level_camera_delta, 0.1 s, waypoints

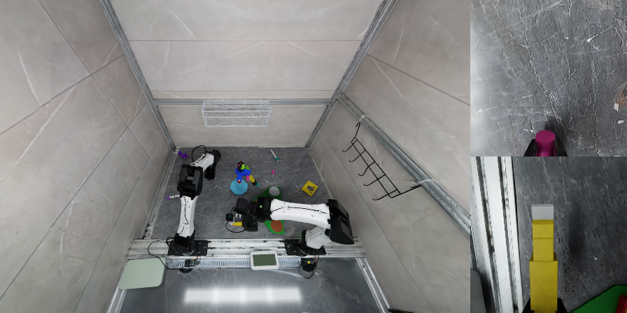R 56 787 212, -22 97 1, 1 -1 100, 17. L -184 885 545, -25 97 -1, 0 1 100, 13. Camera 910, 0 76 65, 100 0 0

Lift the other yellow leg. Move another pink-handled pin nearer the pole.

R499501500500498501483 L500509504502500499487
